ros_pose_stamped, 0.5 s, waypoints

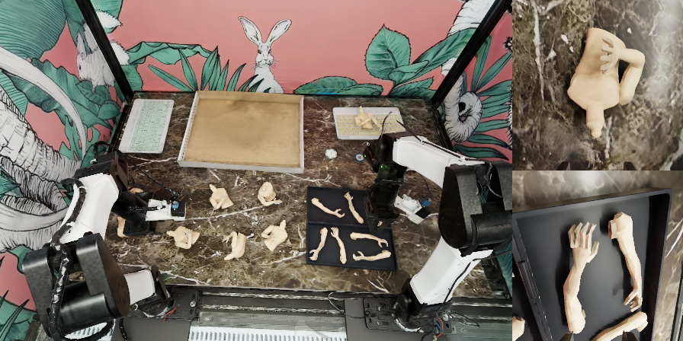R 205 -242 69, -45 5 -89, -89 12 45, 28. L 172 318 90, 2 -29 -96, -100 -8 0, 32. Camera -119 46 831, 54 3 -84, 5 -100 -1
right_pose: {position: {x: 0.2055, y: -0.2416, z: 0.0685}, orientation: {x: 0.643, y: -0.731, z: -0.169, w: 0.156}}
right_gripper: {position: 0.0281}
left_pose: {position: {x: 0.1718, y: 0.3178, z: 0.0896}, orientation: {x: 0.726, y: -0.671, z: 0.109, w: 0.100}}
left_gripper: {position: 0.0325}

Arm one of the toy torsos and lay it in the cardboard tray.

right_pose: {position: {x: 0.2070, y: -0.2383, z: 0.0335}, orientation: {x: 0.648, y: -0.736, z: -0.152, w: 0.127}}
right_gripper: {position: 0.0271}
left_pose: {position: {x: 0.1760, y: 0.3066, z: 0.0466}, orientation: {x: 0.731, y: -0.667, z: 0.111, w: 0.095}}
left_gripper: {position: 0.0316}
